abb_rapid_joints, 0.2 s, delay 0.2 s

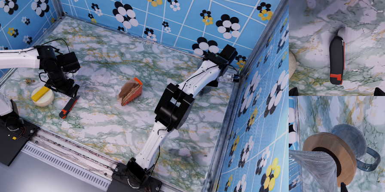R joints -18 126 119 -58 -15 63, 513 -428 149, 45 11 -89, -87 -18 -46, 5. L joints -40 87 65 -68 0 -39, 199 140 109, -1 1 -100, 0 -100 -1, 92. Camera -190 -422 1011, 49 21 -85, 40 -92 0
T_ROB_R: MoveAbsJ [-17.7,126.0,118.7,-58.4,-14.7,62.5], vmax, fine, tool0;
T_ROB_R: g_MoveTo 5.1;
T_ROB_L: MoveAbsJ [-39.6,87.4,65.3,-67.6,0.0,-39.4], vmax, fine, tool0;
T_ROB_L: g_MoveTo 91.9;

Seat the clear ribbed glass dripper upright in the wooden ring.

T_ROB_R: MoveAbsJ [-16.9,124.6,116.9,-57.8,-13.6,63.5], vmax, fine, tool0;
T_ROB_R: g_MoveTo 0.0;
T_ROB_L: g_MoveTo 92.4;
